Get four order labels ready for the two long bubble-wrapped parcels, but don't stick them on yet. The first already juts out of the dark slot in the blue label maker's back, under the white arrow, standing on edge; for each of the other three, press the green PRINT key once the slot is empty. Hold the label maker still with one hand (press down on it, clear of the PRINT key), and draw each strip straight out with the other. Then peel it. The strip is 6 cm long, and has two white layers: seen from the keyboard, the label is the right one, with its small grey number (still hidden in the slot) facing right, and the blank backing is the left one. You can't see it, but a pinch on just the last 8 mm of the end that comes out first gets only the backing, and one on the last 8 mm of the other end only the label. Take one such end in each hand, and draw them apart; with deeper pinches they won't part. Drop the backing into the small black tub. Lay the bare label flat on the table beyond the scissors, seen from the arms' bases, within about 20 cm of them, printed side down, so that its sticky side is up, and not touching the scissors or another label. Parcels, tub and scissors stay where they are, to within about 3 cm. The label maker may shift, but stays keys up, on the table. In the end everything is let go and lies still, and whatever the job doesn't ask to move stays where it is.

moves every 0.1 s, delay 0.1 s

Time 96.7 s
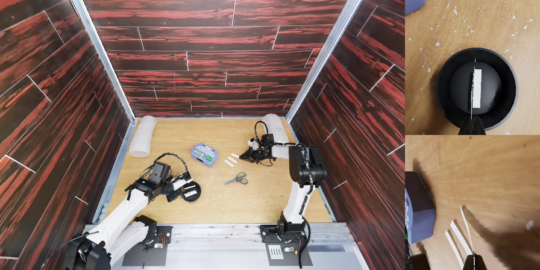C550 R554713380426564522565576497000 L478698329554581522541498409000

R500497500
R500497500
R500497500
R499497500
R500497500
R500497500
R500497500
R499498500
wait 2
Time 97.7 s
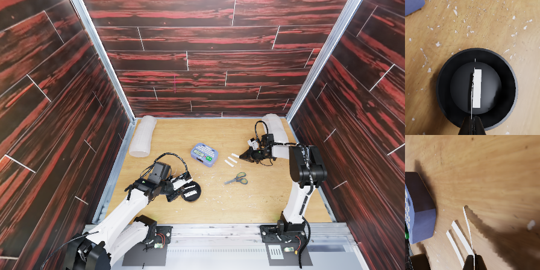C550 R554713380426564522565576497000 L478698329554581522541498409000

hold
hold
R500500500500500500515 L501500500500500500518
R500500500500500500515 L501500500500500500518
R500500500500500500512 L500500500500500500513
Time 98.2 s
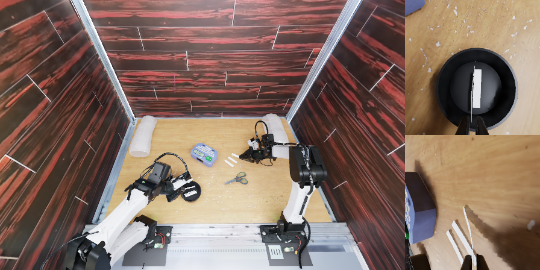C550 R554713380426564522565576497014 L478698329554581522541498409017

hold
hold
hold
R505499498
